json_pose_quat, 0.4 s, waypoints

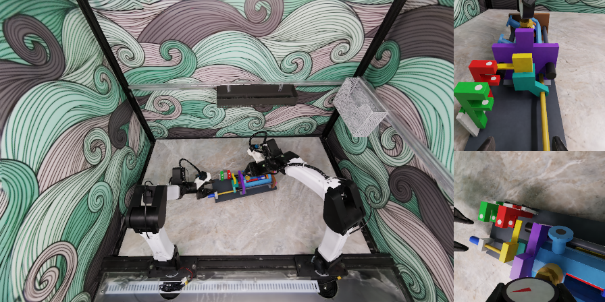R 376 -31 149, 24 59 -77, 42 -78 -46, 42. L 336 142 88, 23 -93 -30, -97 -24 -1, 48. Camera -114 61 905, 64 1 -77, -1 -100 -2
{"right": {"position": [0.376, -0.031, 0.149], "rotation": [0.285, -0.925, -0.171, -0.184], "gripper": 0.042}, "left": {"position": [0.336, 0.142, 0.088], "rotation": [0.362, 0.632, -0.501, 0.467], "gripper": 0.048}}

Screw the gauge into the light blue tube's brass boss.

{"right": {"position": [0.379, -0.030, 0.147], "rotation": [0.250, -0.939, 0.020, -0.235], "gripper": 0.038}, "left": {"rotation": [0.362, 0.633, -0.500, 0.467]}}
